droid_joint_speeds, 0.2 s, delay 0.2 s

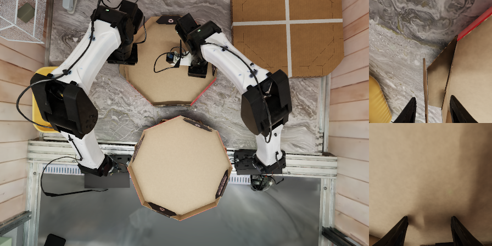R joints 33 132 105 -63 1 -50, 371 -68 15, -1 -1 -100, 99 -14 0, 60. L joints -19 127 104 -75 -18 -21, 393 222 52, -2 35 -94, 1 -94 -35, 44. Camera 139 -13 739, 2 0 -100, -3 -100 0

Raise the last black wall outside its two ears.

[0.00, 0.00, 0.00, 0.00, 0.00, 0.00, 0.35, 0.19, -0.01, -0.45, 0.59, 0.47, 0.20, 0.31]
